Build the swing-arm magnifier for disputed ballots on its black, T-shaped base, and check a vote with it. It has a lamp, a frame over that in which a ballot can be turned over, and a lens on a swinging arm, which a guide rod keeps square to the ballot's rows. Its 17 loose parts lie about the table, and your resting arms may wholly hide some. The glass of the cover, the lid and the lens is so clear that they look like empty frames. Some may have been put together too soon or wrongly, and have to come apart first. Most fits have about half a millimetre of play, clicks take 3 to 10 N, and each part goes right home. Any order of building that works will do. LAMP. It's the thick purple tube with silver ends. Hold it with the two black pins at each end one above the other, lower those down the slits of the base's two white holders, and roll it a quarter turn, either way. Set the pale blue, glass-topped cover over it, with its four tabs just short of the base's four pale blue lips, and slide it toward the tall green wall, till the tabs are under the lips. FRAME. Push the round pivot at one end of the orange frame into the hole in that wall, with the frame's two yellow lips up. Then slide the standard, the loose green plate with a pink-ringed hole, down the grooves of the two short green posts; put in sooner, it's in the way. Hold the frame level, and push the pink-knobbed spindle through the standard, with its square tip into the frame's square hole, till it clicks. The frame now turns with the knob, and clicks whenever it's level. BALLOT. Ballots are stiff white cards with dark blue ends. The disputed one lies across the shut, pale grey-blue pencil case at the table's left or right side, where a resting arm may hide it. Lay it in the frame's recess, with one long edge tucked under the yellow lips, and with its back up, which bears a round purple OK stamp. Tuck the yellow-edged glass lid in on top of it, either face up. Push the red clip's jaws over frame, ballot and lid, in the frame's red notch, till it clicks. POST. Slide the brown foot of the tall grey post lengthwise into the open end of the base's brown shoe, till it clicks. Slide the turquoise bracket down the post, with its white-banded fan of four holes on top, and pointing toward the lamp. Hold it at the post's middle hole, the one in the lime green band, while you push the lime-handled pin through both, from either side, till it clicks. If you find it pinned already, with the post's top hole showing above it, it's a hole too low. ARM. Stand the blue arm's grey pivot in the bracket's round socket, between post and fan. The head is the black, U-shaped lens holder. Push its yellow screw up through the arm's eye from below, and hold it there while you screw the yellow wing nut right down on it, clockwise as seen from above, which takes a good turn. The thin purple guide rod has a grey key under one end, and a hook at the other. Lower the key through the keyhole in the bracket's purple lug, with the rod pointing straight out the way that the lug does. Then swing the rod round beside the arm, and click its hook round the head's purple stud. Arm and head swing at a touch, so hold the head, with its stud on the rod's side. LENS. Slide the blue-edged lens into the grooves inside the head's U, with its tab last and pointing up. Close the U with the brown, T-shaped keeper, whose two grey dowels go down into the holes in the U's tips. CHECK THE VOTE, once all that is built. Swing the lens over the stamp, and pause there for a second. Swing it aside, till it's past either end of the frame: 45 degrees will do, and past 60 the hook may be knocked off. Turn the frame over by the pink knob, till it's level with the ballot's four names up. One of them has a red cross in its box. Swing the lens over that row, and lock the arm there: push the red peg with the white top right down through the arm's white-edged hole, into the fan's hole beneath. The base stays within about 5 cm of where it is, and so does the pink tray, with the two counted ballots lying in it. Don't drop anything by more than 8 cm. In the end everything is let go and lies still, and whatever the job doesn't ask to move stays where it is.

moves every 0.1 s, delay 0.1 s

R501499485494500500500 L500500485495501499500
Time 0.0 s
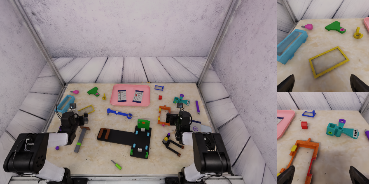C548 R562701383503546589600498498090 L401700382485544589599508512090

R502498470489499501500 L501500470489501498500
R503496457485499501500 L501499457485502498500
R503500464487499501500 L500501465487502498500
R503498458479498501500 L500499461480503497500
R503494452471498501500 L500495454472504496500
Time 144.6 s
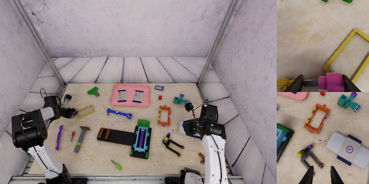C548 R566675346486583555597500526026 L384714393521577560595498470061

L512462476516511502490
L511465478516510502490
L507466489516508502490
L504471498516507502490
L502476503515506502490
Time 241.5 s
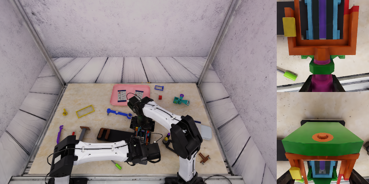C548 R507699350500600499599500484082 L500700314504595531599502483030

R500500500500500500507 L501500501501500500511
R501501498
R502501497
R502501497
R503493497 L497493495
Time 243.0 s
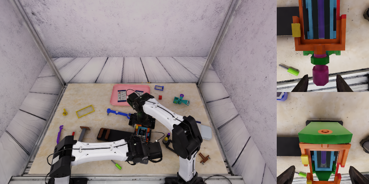C548 R506692351499600499599501484089 L501694314503595532598503482044

R502498498 L497495497
R501498499 L498495498
L499496500
L499498500
hold
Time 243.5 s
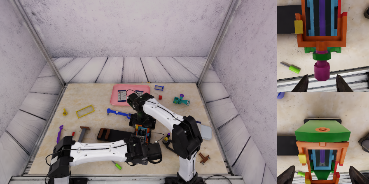C548 R507692350500600498599500484089 L500693313503595532598502483044

hold
hold
hold
hold
hold
hold
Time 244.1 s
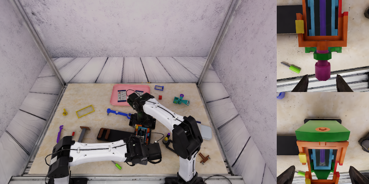C548 R507692350500600498599500484089 L500693312503595532598503483044

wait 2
R507492500499500499500 L494490496
R514484499498500498500 L486481491499500501500
R527482504498499499500 L474475489498500499500
R538485507 L464474488497501499500
R540491507498497499500 L461480490496501498500
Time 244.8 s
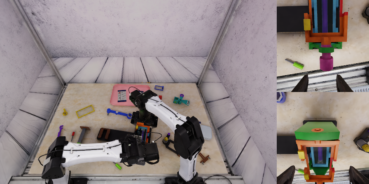C548 R511687352499600499598500482089 L496688311505595532598500482044

R541494505498497499500 L460486489495501499500
R540496502498496498500 L460491489495501499500
R543497501498496498500 L458494488495501499500
R532500498497496498500 L470496491495501500500
R533503498497496498500 L471498497495502499500
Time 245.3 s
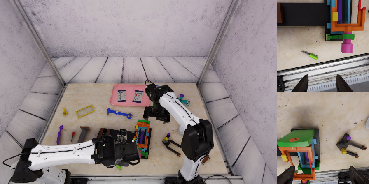C548 R528682356499600501598501481089 L480680307510595531598495482044

R536505498497496499500 L470502503495504498500
R542505498497497499500 L462504506494505497500
R532504499498498499500 L476501503495505497500
R530506501499497499500 L481501508496507497500
R531510502499496499500 L481505514496508498500
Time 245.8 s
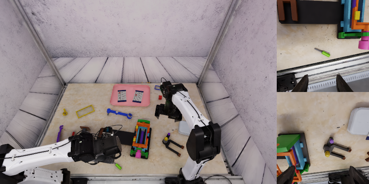C548 R542681358499600501598501479089 L466679309514595528598490482044

R539512505499497500500 L472509522495508498500
R531510506 L483504515496508497500
R528513507501497500500 L487502516498510496500
R529518507500496500500 L488502519499511496500
R535522508499497500500 L481503527500510495500
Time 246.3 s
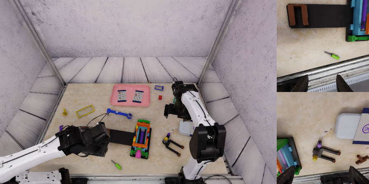C548 R555683359500600501598500479089 L454681316516595525597489480044

R530519508 L488501521501509495500
R529522508 L489499521502511495500
R530527507498497500500 L488498524504511495500
R535532507497498500500 L481497530505509495500
R529530506497498500500 L487497524505509495500
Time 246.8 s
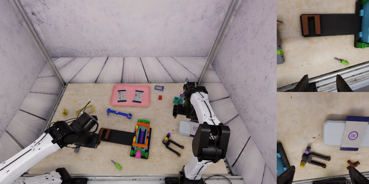C548 R569686362501600503598500478089 L443681326519594527597486479044

R528530504497498500500 L488496523506510496500
R529530502498498501500 L485495524508510496500
R534533500497498501500 L477494529509508496500
R528530500497499501500 L485494523508508496500
R524529499497498501500 L484493521509509497500
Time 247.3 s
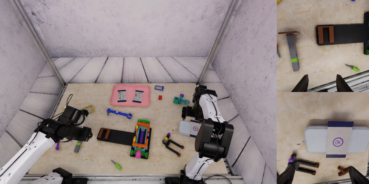C548 R583692362502600502597499475089 L431680335520592533597487478044

R521529498497498502500 L480493521510508498500
R524531495497499502500 L471492523512506499500
R521529495497499502500 L479493520511506499500
R511526497497498502500 L480492518511507500500
R503523501498498502500 L480492516511507500500
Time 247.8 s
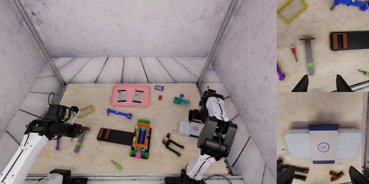C548 R593698360502600502596499473089 L419679341518589541597491478044

R499523501498498502500 L476491516511505501500
R498523500498499503500 L480492515511506501500
R498522499497499503500 L488492514510507500500
R498520500497499503500 L492493512509507500500
R499518499497499503500 L494492511508506500500
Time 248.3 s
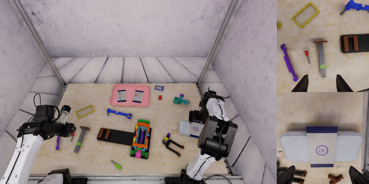C548 R594700360502600503597498474089 L409678343514587548597496478044

R498517498497499502500 L495492510507505500500
R498517498497499502500 L495492510506504499500
R498517498497499502500 L495492510506504499500
R498514498497500502500 L495491510507503499500
R499508499 L495491510507503499500
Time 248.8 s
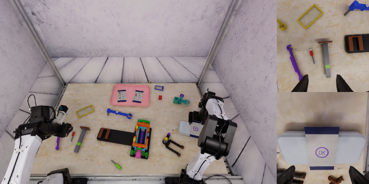C548 R593703360502600501597499475089 L405677343512586550597499478044

R500503500 L497491510507504499500
R500500501 L500492510506504499500
L503492511506504498500
L503492511505504498500
L503493510505504498500
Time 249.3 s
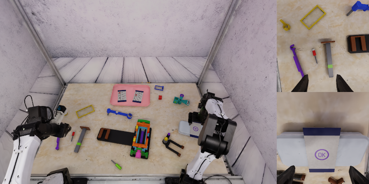C548 R594704360501600500597499475089 L403677343511585551598501478044

L504493510505504498500
L503493509505503498500
L502495508503502498500
L500497505
L500498503
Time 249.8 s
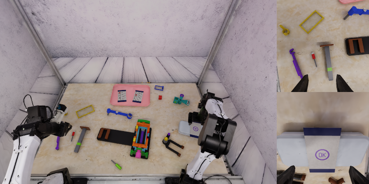C548 R593704360501600500597499475089 L404676345514583554597500475044

L500497501
L500497500
hold
hold
hold
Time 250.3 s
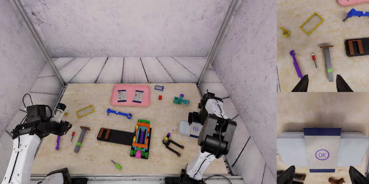C548 R593704360501600500597499475089 L403675346515582555597500475044

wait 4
R500506501
R501512503
R500516502
R500518501
R499516500500499500500
R500513502
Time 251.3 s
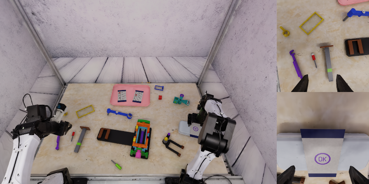C548 R593708360500600498597500475089 L404675346515582555597500475044

R500512502
R500510501
R499510500
R500511501
R500510501
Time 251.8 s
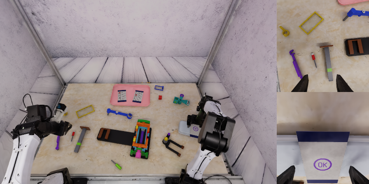C548 R593712360500600498597500475089 L404675346515583555597500475044

R500507502
R500505502
R500503502
R500503501
R500503501
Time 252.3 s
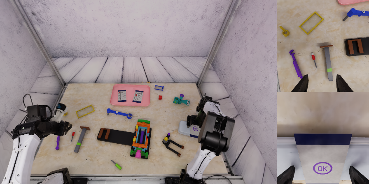C548 R593713360500600498597500475089 L404675346515583555597500475044

R500503500
hold
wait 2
R499501499499500500495
R499501499499500500495
R499501499499500500494
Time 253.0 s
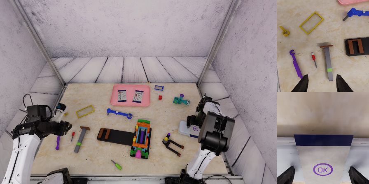C548 R593714360500600499597500475086 L403675346515583554597500475044

R500501499499500499494
R500501500499500499494
R500501499499500499494
R500501499499500500494
R501501499499500500494
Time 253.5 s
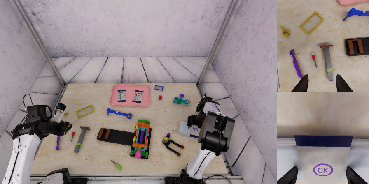C548 R593714360500600499597500475076 L403675346514583555597500475044

R500501499499500499494
R500501499499500499494
R500501499499500500494
R500501499499501500494
R500501499499500500494
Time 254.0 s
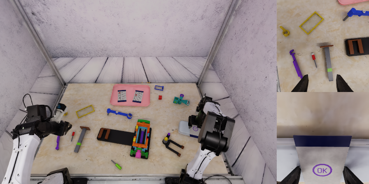C548 R593714360500600500597500475068 L403675346514583555597500475044

R500501499499500500495
R500501499499500500495
R500501499499500500507
hold
hold
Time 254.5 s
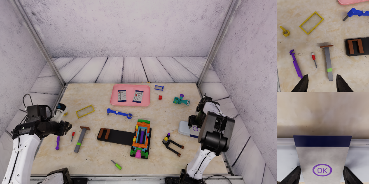C548 R593714360500600500597500475068 L403675346514583555597500475044

hold
R500490498
R500480497
R499475497
R500470497499501499500
R494463500
R487458500
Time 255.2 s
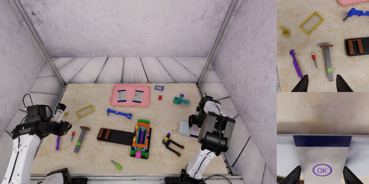C548 R593711359499600497597501475068 L403675346514583555597500475044

R475457501501501498500
R463459501502502497500
R461464501501503497500
R461468496501504498500
R462469494501504498500
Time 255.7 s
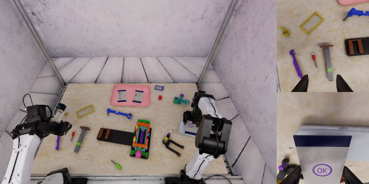C548 R581702360499600497597500477068 L403675346514583555597500475044

R461469492501504497500
R472473493501504497500
R472474491501504497500
R471473490502504497500
R464470490503503497500
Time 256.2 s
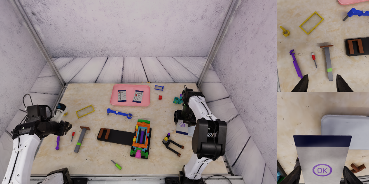C548 R567697358500600495597499477068 L403675346514583555597500475044

R472473492503503498500
R472475491503504498500
R470476491502504497500
R463474490503503497500
R471475492504502498500
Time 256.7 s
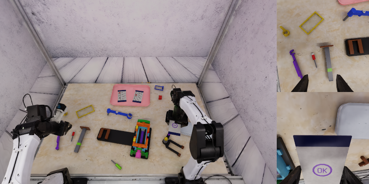C548 R553693355502600494598497478068 L403675346514583555597500475044

R473477492503504498500
R471480492503504498500
R462480491502503497500
R471483493502502498500
R473486493502504497500
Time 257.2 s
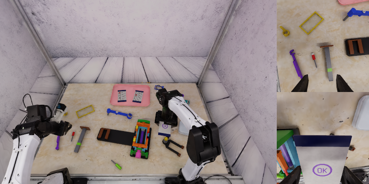C548 R538689352503600496598497481068 L403675346514583555597500475044

R471489493501505497500
R463489492501503497500
R470490494502502497500
R472490492502503498500
R471490490502503497500
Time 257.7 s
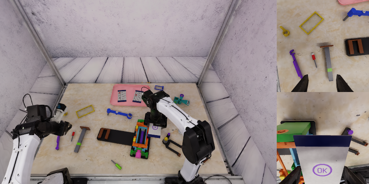C548 R524688349504600497598496482068 L403675346514583555597500475044

R465490489502502497500
R471491491502501498500
R477494492503502498500
R481496494503503499500
R480497495504502499500
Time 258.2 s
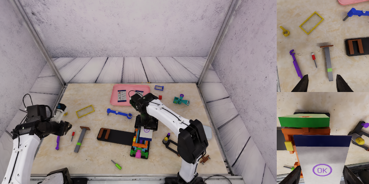C548 R512688345505600497599495484068 L403675346514583555597500475044

R479497497504501500500
R485495501504502500500
R493497504504502500500
R498499505504502500500
R499502503503501500500
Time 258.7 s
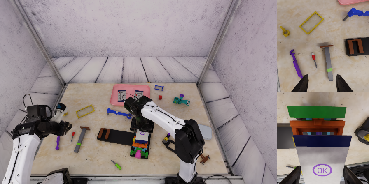C548 R507689343505600498599495484068 L403675346514583555597500475044

R501504502
R502505501
R502504501
R502503502
R501499503
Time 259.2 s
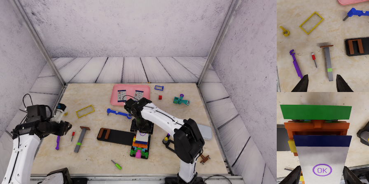C548 R507693342505600497599494484068 L403675346514583555597500475044

R501496503
R501495502
R502495501
R502494501
R502493502
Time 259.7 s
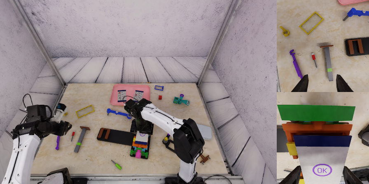C548 R507694343505600498599495484068 L403675346514583555597500475044

R502493502
R502493502
R501494501
R501494501
R500494500
R500495500
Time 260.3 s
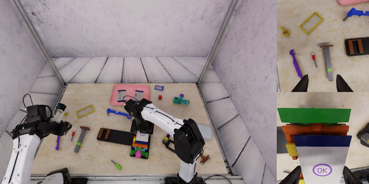C548 R508694343506600499598494483068 L403675346514583555597500475044

R499497500
hold
hold
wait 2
R499502499499499500509
R499505499
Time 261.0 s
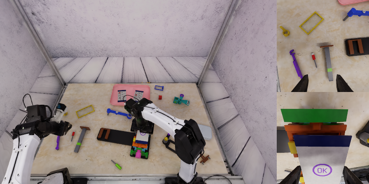C548 R508693343506600500598494483068 L403675346514583555597500475044

R499507499
R500509499498499499500
R500509499
R500509499
R500509499
R500509499
R500508499
R500508499
R499507499
R499505500
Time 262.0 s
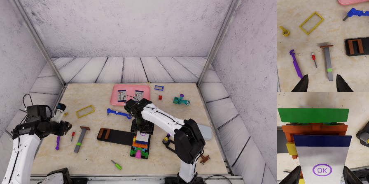C548 R508694343506600499598494483068 L403675346514583555597500475044

R499502500
hold
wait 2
R499500499500501501500
R498500498
R499500497
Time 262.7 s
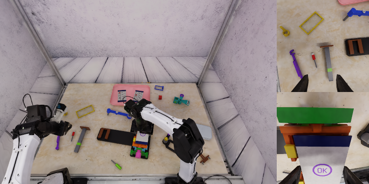C548 R508695343506600498598493484068 L403675346514583555597500475044

R500499496501501500500
R500498496501501498500
R499497497501501497500
R498498498500501495500
R497500498499501494500
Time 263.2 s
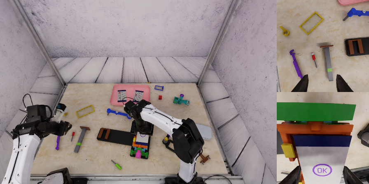C548 R508696342508600498598492484068 L403675346514583555597500475044

R498500498499501495500
R499500497499501496500
R501499497
R501498497
R501497497
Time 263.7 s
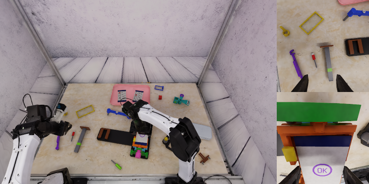C548 R507696342511599498598489484068 L403675346514583555597500475044

R501497497
R501497497
R501498498
R501498497
R501499497
R501499498
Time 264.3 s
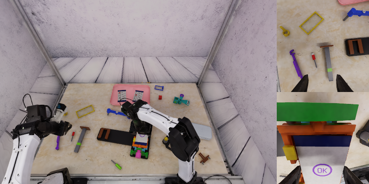C548 R507696342513599498598487483068 L403675346514583555597500475044

R500499498
R500499498
R500500498
R500500498
hold
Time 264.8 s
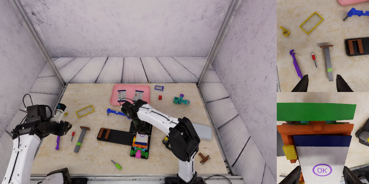C548 R507696342513599498598487483068 L403675346514583555597500475044

hold
R500501498499499498500
R500501498499499496500
R497501499499499498500
R494501500
R493502500500500502500
R494502500
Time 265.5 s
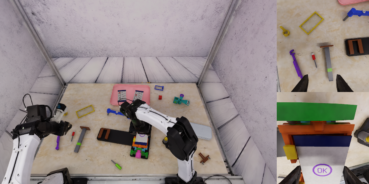C548 R507696342516599498597484484068 L403675346514583555597500475044

R494501500
R494501500
R494501500
R494501500
R494501500
R494501500
R494501500
R496501500
R497501499
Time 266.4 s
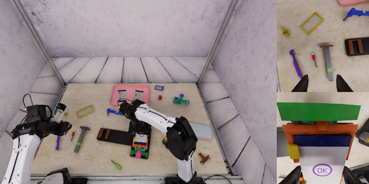C548 R506696343515599498598485484068 L403675346514583555597500475044

hold
hold
hold
hold
hold
R499500499499500500514
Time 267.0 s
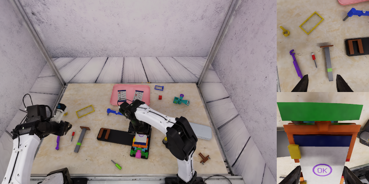C548 R505696343515599498597485484068 L403675346514583555597500475044

R499500500499500500510
R501499502501500499505
R507499508503501497500
R509499510504501496500
R509499510504501496500
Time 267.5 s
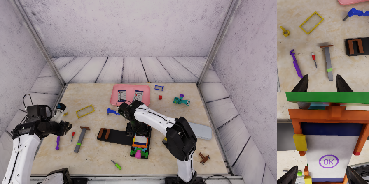C548 R503696340511599494598488485079 L403675346514583555597500475044

R507499508503500496500
R507491505502500496500
R507484502501500496500
R502478502501500498500
R499477502
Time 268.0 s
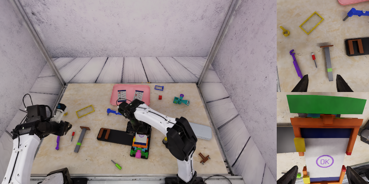C548 R504694342514599498598486485079 L403675346514583555597500475044

R499484501
R501492498
R503501496498501498500
R503503496498501498500
R502503497
